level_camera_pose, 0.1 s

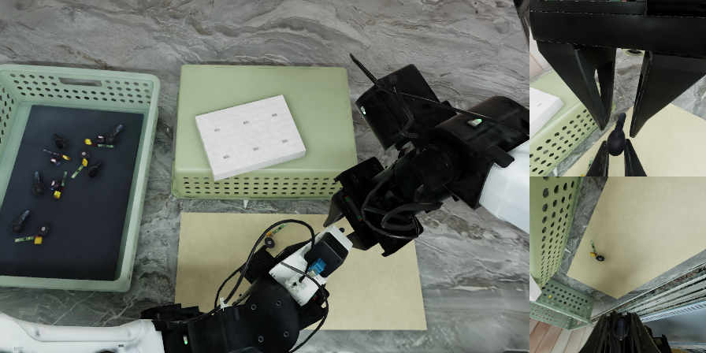R 125 571 205, -38 92 -5, 53 18 -83, 24. L 102 583 188, 62 29 73, 72 18 -67, 14. Camera 712, 5 90 44, 100 -6 0
R531643301462592495553518417024 L525646297562529573572518433014

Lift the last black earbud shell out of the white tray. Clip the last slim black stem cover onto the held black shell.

R538639303467594499551517416030 L513645296562535570568520429000
